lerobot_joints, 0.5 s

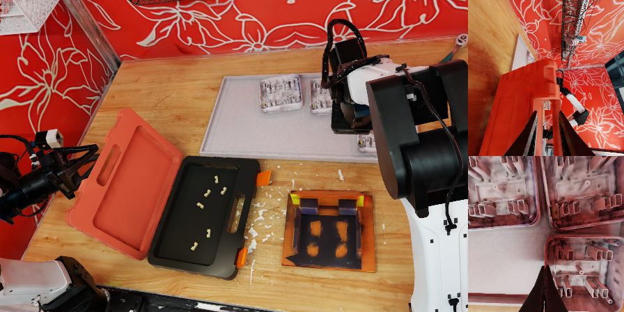R joints 18 119 82 -35 6 17, 440 -189 32, 33 -1 -94, -2 -100 0, 2. L joints 44 70 36 -44 82 -3, 250 309 195, 70 -71 -13, -1 -19 98, 32. Camera -92 -191 705, 53 32 -79, 19 -95 -26
{"right_j1.pos": 17.8, "right_j2.pos": 118.6, "right_j3.pos": 82.4, "right_j4.pos": -35.3, "right_j5.pos": 5.8, "right_j6.pos": 16.9, "right_grip.pos": 2, "left_j1.pos": 43.9, "left_j2.pos": 69.7, "left_j3.pos": 35.9, "left_j4.pos": -44.2, "left_j5.pos": 82.0, "left_j6.pos": -3.5, "left_grip.pos": 34}

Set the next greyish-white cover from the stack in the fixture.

{"right_j1.pos": 17.9, "right_j2.pos": 118.7, "right_j3.pos": 83.0, "right_j4.pos": -36.5, "right_j5.pos": 6.3, "right_j6.pos": 17.2, "right_grip.pos": 21, "left_j1.pos": 43.9, "left_j2.pos": 69.7, "left_j3.pos": 35.9, "left_j4.pos": -44.2, "left_j5.pos": 82.0, "left_j6.pos": -3.5, "left_grip.pos": 35}
